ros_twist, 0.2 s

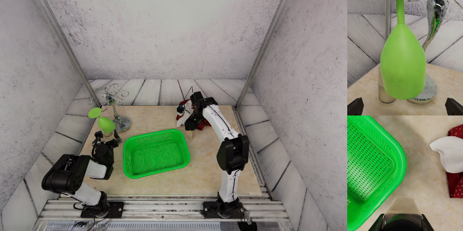R 395 -144 194, 19 30 -94, 82 -58 -1, 41. L 365 346 151, 95 32 -3, 33 -94 12, 95. Camera -139 -59 888, 67 1 -75, 0 -100 -1

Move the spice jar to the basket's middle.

right_twist: {linear: {x: -0.017, y: 0.097, z: 0.014}, angular: {x: -0.02, y: -0.02, z: -0.15}}
right_gripper: {position: 0.000}
left_twist: {linear: {x: 0.000, y: 0.000, z: 0.000}, angular: {x: 0.00, y: 0.00, z: 0.00}}
left_gripper: {position: 0.096}
